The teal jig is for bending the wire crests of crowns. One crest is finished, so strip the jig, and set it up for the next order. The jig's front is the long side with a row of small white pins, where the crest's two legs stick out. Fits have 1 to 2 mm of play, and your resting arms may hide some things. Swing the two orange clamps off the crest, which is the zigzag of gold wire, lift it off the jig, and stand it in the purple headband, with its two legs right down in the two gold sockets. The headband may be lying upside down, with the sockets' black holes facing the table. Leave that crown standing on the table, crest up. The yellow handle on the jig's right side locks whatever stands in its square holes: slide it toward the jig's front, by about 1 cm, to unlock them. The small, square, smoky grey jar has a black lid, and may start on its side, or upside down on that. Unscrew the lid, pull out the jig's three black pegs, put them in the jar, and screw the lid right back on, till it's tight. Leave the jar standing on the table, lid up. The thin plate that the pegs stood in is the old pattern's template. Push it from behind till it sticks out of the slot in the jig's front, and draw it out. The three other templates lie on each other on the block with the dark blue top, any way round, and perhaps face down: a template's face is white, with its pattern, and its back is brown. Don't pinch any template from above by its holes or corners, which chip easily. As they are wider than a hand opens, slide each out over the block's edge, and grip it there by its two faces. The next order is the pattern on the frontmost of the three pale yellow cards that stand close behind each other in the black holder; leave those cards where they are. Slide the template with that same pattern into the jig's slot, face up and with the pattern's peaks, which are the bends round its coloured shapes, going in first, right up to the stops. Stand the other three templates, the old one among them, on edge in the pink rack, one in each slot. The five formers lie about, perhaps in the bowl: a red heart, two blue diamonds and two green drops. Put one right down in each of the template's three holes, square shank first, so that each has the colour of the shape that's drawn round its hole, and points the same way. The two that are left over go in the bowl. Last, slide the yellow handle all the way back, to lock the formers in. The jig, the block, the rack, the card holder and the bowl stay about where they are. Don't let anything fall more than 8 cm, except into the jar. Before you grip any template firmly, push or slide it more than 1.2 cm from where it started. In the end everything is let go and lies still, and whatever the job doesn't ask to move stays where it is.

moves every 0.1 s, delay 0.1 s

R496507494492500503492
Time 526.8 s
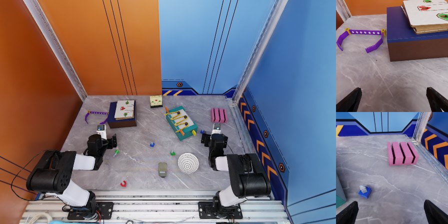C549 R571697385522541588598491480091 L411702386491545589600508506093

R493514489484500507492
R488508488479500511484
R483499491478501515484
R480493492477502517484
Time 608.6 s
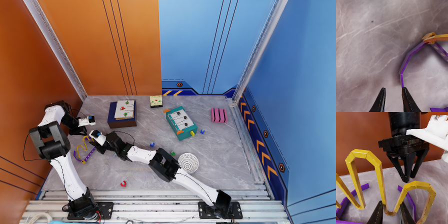C549 R390697373405514529529497596023 L375704389523597509532501405023

R500484500
R500478500
R500476500
R499474500
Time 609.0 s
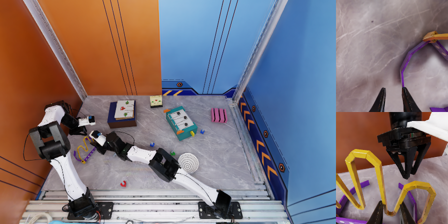C549 R390699373406517529529497596023 L375704389523597509532501405023

R499472500501500504500
R499470500502500504500
R499470500502500504500
R499470500502500504500
R499471500502500504500
R499472500502500504500
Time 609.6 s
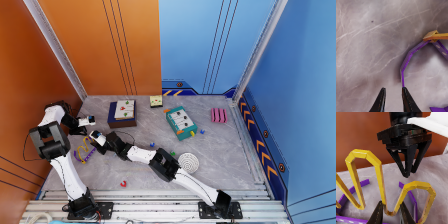C549 R390698373406518529529497596023 L375704389523597509532501405023

R500477501501500503500
R500488500
hold
R500508499
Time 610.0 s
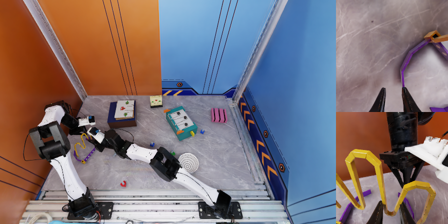C549 R390690373405513529529497596023 L375704389523597509532501405023

R500509500
R500509500
R500509500
R500509500
R500509500
R500508500
R500508500
R500508500
R500507501
R500507500
R502508496500498500500
R503508493500497500500
R503506491501496500500
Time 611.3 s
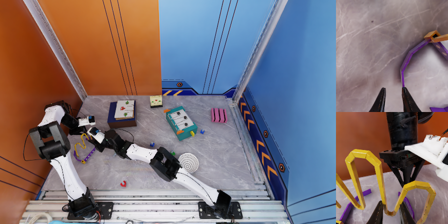C549 R390694372406516529529498596023 L375704389523597509532501405023

R502496492502496502500
R500485494503496504500
R500482494503496505500
R499480494503496505500
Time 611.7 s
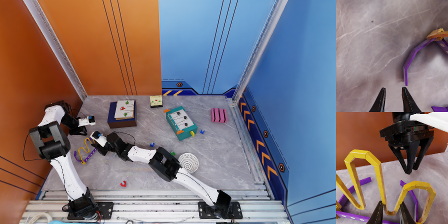C549 R392700371406519527527499596023 L375704389523597509532501405023

R499480494503497505500
R498480495503497504500
R499480496503497503500
R499480496502497503500
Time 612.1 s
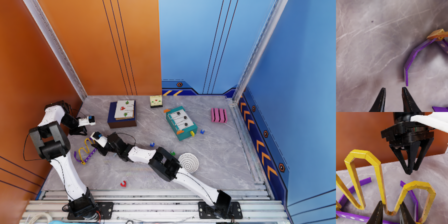C549 R392700371405518527527498596023 L375704389523597509532501405023

R499480496502497503500
R498480495502497503500
R498480496502498503500
R499481498502498503500
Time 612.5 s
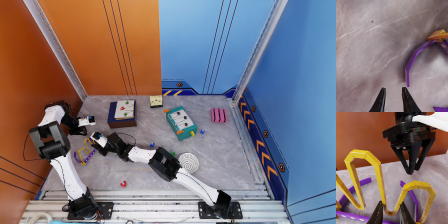C549 R392700370405518525525498597023 L375704389523597509532501405023

R499481499502499503500
R499484500502500502500
R499490501
R500497502
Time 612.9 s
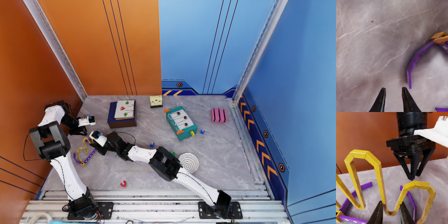C549 R391695369404515524524498597023 L375704389523597509532501405023

R500502502
R500503502
R500503502
R500503502
R500503502
R500503501
R500503501
R500503501
R500503501
R500504501
R500506501500500501500
R500509501
R500512501
R500517500
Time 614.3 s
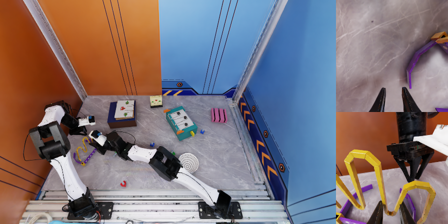C549 R391694369404514524524497597023 L375704389523597509532501405023

R500521500
R500525500
R500530500
R500529500
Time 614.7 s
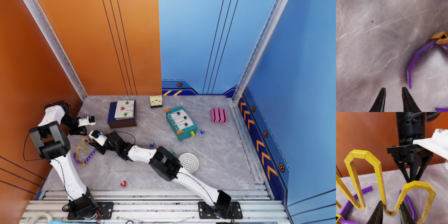C549 R391695369404513524524497597023 L375704389523597509532501405023

R500527500
R500525500
R500522500
R500520500
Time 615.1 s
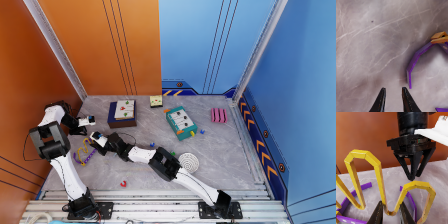C549 R391697370404513524524497597023 L375704389523597509532501405023

R501520500
R501519500
R501519500
R501519500
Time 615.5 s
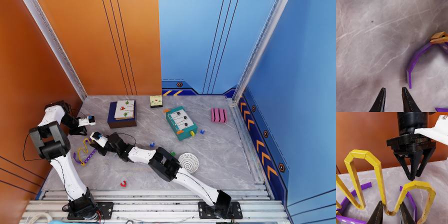C549 R391697370404512524524496597023 L375704389523597509532501405023

R501518500499500497500
R500513500
R500507500
R500507500
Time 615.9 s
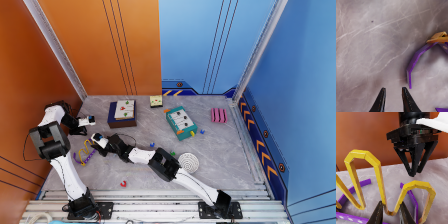C549 R391700370404513524524496597023 L375704389523597509532501405023

R501507500
R501506500
R501506500
R501506500
R501506499
R501506499
R501506500
R501506500
R501500500498500497500
R501494499497500497500
R501487499497500497500
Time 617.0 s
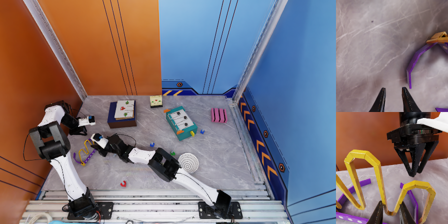C549 R391700369404513524524496597023 L375704389523597509532501405023

R501479499497500497500
R501470499498500498500
R501460500499500501500
R500461500
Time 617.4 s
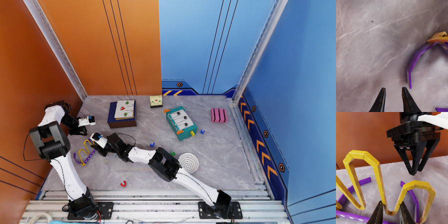C549 R391700369405519524524497597023 L375704389523597509532501405023

R500461500501500504500
R499461499502500505500
R499461499502500506500
R499461500502500506500
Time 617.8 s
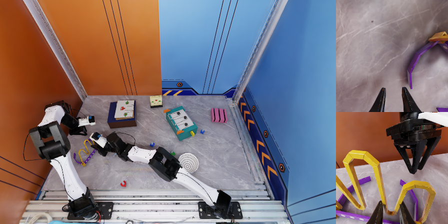C549 R391700369405521524524498597023 L375704389523597509532501405023

R499461500503500506500
R499462500503500507500
R498465500503500507500
R498474500503500506500
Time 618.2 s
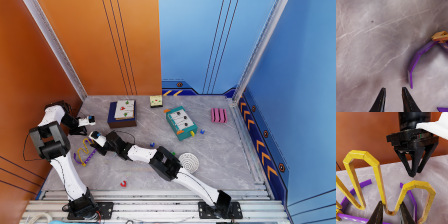C549 R391694369405519524524498597023 L375704389523597509532501405023

R499487500502500504500
R499497501
hold
R500503500
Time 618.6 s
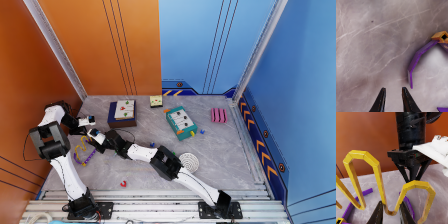C549 R391690369404515524524497597023 L375704389523597509532501405023

R500503500
R500504500
R500505500
R500505500
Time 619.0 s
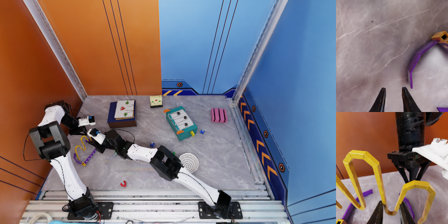C549 R391690370404515525525497597023 L375704389523597509532501405023

R500505500
R500506500
R500505500
R502509499500501495500
R503512497501502491500
R504512497501502491500
R503505494501501492500
R501492491502500495500
R500487492502500497500
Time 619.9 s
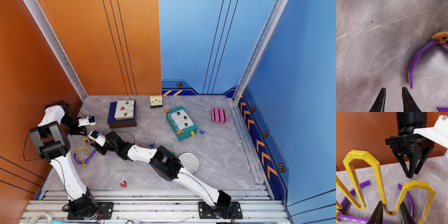C549 R392697369406523527526496596023 L375704389523597509532501405023

R500486493502499498500
R499490495
R500493496
R500493496
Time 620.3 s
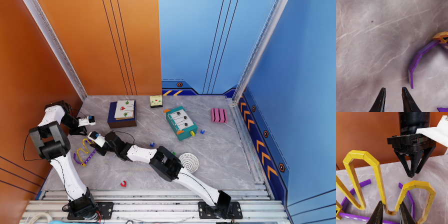C549 R392696368406523527526495596023 L375704389523597509532501405023

R500493496
R500493496
R500493496
R500493496
R500492496
R499492497
R499493498
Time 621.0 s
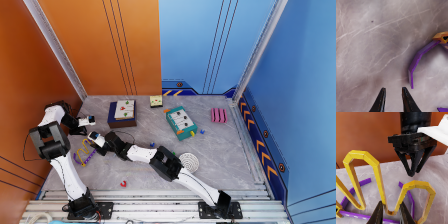C549 R392695368407524527526494596023 L375704389523597509532501405023

R499496499
hold
hold
hold
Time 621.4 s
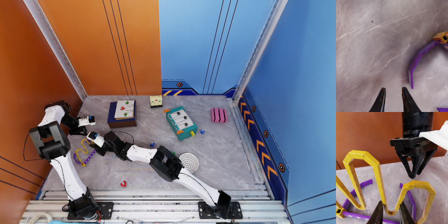C549 R392694367407524526526493596023 L375704389523597509532501405023

R500499501
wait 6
R500499500
R500498499
R500498498
R500498498
R500499497
R500499496
R500499496
R499498495
R499497496
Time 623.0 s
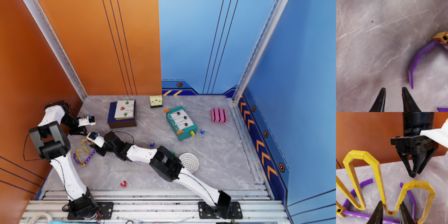C549 R392695367407525526525494597023 L375704389523597509532501405023

R500497497
R500497498
R500497498
R500497499
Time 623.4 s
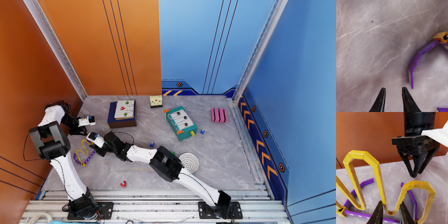C549 R392694366407524526525493597023 L375704389523597509532501405023

R500498499
hold
hold
hold
